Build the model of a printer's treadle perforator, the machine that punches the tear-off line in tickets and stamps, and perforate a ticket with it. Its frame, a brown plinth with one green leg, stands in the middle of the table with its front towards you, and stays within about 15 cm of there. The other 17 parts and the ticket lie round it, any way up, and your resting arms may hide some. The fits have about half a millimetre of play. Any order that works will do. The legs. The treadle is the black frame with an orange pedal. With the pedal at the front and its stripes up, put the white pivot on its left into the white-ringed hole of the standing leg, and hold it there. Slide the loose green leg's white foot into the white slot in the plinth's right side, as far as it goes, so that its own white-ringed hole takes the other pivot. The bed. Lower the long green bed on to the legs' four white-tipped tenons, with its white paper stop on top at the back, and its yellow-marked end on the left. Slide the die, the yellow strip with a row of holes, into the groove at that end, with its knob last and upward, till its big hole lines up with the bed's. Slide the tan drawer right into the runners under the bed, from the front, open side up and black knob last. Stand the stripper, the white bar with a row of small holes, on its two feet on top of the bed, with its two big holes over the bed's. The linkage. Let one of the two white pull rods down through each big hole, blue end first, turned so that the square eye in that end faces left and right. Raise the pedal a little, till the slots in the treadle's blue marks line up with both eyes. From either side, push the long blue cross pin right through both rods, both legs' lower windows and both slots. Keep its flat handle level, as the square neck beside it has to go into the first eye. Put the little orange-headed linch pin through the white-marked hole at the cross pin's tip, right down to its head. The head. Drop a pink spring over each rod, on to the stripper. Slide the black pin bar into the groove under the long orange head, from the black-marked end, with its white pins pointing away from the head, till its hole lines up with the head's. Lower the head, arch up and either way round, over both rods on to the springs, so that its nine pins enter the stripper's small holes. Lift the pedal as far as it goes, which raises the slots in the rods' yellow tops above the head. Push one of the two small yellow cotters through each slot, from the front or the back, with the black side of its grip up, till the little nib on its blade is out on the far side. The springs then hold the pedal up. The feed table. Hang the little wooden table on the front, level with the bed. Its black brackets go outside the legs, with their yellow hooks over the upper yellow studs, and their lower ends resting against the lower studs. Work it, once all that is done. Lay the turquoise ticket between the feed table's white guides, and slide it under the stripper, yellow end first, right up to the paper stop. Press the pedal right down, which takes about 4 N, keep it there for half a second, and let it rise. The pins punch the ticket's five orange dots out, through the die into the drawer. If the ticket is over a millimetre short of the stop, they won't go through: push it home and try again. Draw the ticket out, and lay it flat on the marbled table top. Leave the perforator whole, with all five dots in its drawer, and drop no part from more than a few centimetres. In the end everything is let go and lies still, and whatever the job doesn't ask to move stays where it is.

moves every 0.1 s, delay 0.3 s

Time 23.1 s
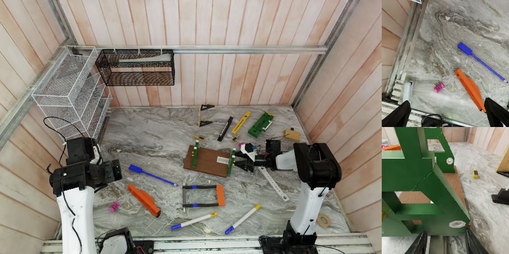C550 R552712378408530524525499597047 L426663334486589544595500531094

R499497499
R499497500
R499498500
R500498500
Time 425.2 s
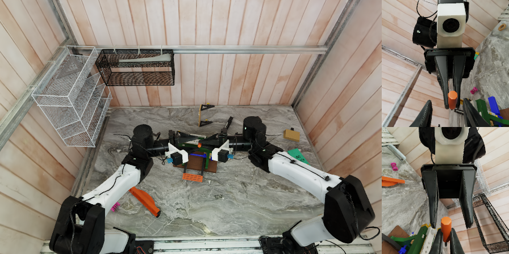C550 R509649358401512509494415553010 L509646356599501515507585447039

L490505497
L493506497
L496507498498501501500
L498507498497501501500
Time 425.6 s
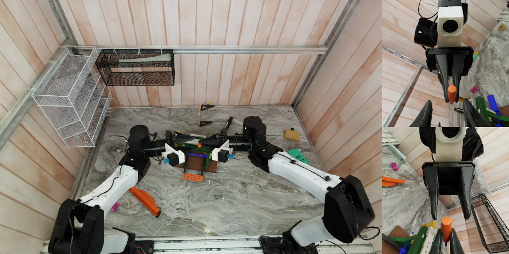C550 R509649358401512509494415553010 L506646355599501515507585448039

L499507498497501501500
L499507498498501501500
L499507498497501501500
L499506499
L499504500
L499503500
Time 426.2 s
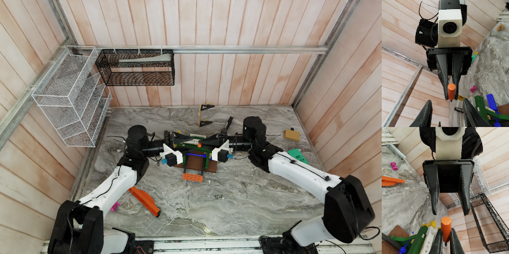C550 R509649358401513510494416553010 L505646355599501515507585447039

L499502500
hold
hold
hold
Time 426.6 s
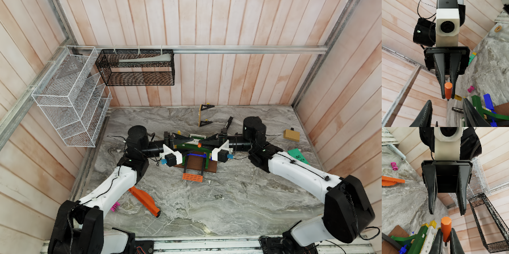C550 R509649358401513510494416553010 L505647355599502514506584445039

hold
L505498500501498500500
L509496499501497500500
L512495500502496500500
L509496500501497500500
L508498502
L508499502500498500500
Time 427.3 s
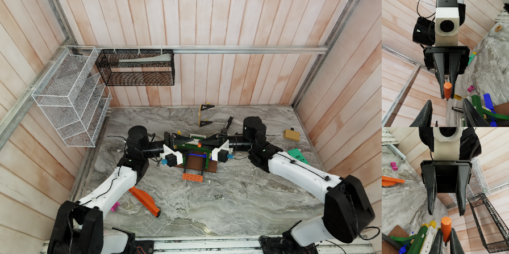C550 R509649358401512510495415553010 L506647354599502515506584446039

L511499501500500500500
L511499500
L510499502500500500500
L508499504
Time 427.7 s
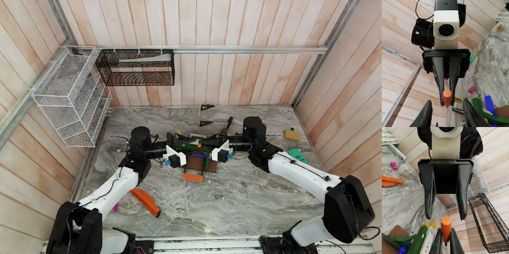C550 R509649358401512510495415553010 L508647354599502515506584446039

L506499505
L505499506
L504499506
L505499506
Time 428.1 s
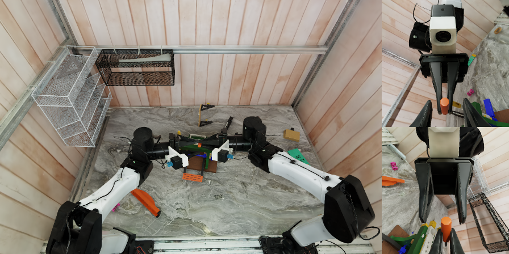C550 R509649358401513510494415553010 L510647352599502514506584446039

L504498505
L502496503
L501495502
L500496501
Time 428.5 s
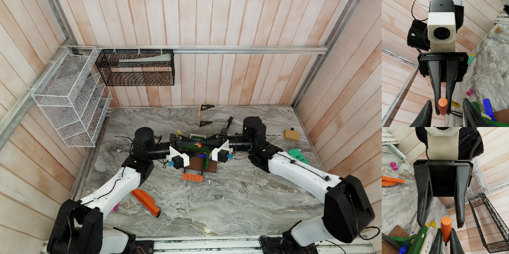C550 R509649358401513510494415553010 L511648353599503514505583445039

L500498500
hold
hold
hold
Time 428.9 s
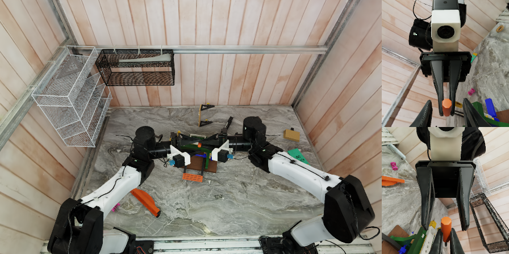C550 R509649358401513510494415553010 L511647354599503515506584446039

L500500499500501500474
L500500499500501500474
L500500499500501500487
hold
hold
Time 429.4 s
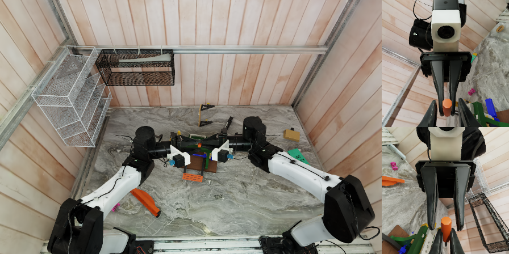C550 R509649358401513510494415553010 L511647354599503515506584446021

hold
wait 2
L500499500500500500487
L500499500500500500487
L500499500500500500491
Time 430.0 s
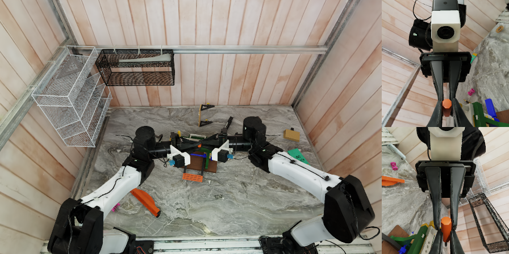C550 R509649358401513510494415553010 L511647354599503515506584446014

L500499500500500500491
L500499500500500500491
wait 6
R500500500500500500515
R500500500500500500515
R500500500500500500513
L500502500
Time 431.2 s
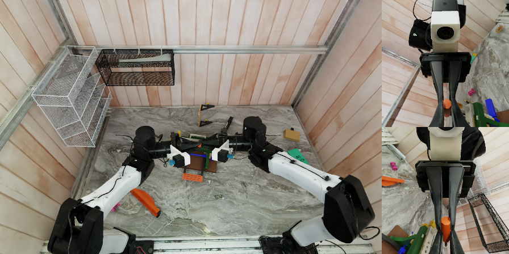C550 R509649358401512510495415553010 L511647354599503515506584446010

L500503500
L500503500
L500503500
L500503500
R508499499 L500502500
R514499499 L500502500
R518498498 L500502500
R515494495 L500502500
R513490491 L499502500
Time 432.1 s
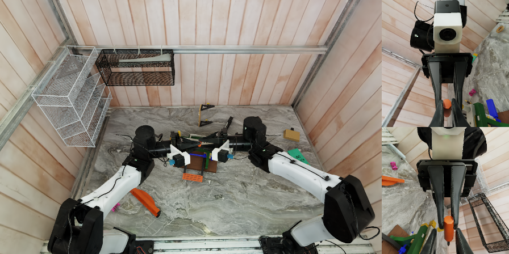C550 R510650358401513510495416553024 L511646354599502515506584447010

R511490490501497501500 L500502500
R512492491 L500502500
R512493492 L500502499
R512493492 L499502500
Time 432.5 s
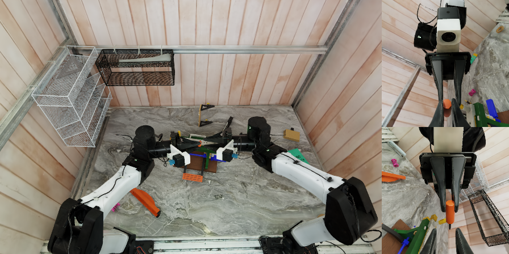C550 R514651359402513511495416554024 L511646354599502515506584446010

R511493492 L500502500
R509493492
R506494492
R504494492
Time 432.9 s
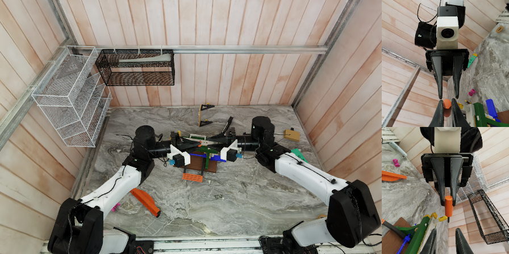C550 R517650359401513511495416554024 L511647354599502515506584446010

R503494493
R503494493
R502494494
R502497496
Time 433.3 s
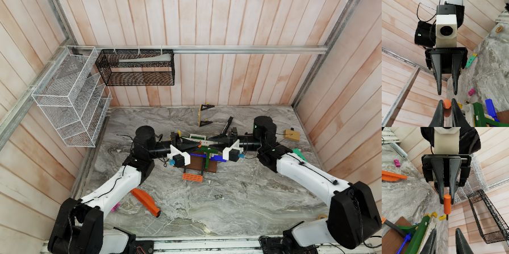C550 R518650358401513511495416554024 L511647354599503515506584446010

hold
hold
hold
hold
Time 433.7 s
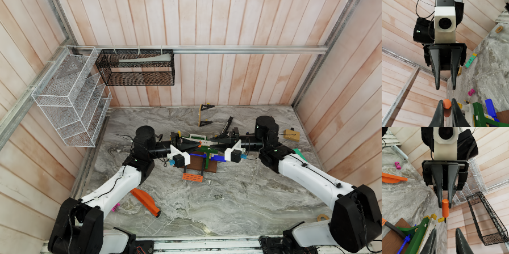C550 R519648357401512509495415553024 L511647354599503515506584446010

hold
R504518498492505493500 L496499504498499501491
R509535495483510485500 L492499508495497502491
R505533496486510484500 L490498510494497503491
R499523499493508486500 L488495511494496503491
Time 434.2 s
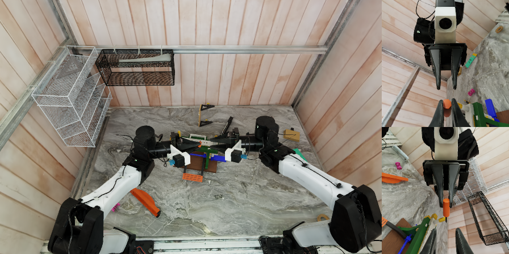C550 R519649357401513509494416554024 L511647354599503515506584446010

R490519502497505488500 L489491511495497503491
R485515505499504489500 L489491509495497503491
R481514511499503489500 L489492508495497503491
R478517515498503488500 L489493508495498503491
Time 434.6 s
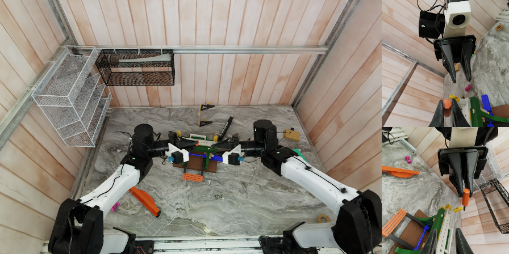C550 R521657355405527514488424564024 L509648356598506518506580441010

R478518515498502488500 L489495507494498503491
R479518514498502489500 L488495507494498503491
R481514512499502491500 L488500505491498503491
R483512511500501492500 L488504504489498503491
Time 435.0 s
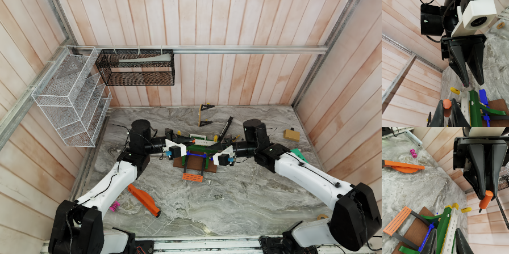C550 R515661356408537514481427566024 L505647360597510521506576436010

R485510511501501493500 L487511501483497505491
R485508511501501494500 L486517499478497505491
R485507510501500494500 L482519499475496506491
R484507509501500494500 L479521500473494506491
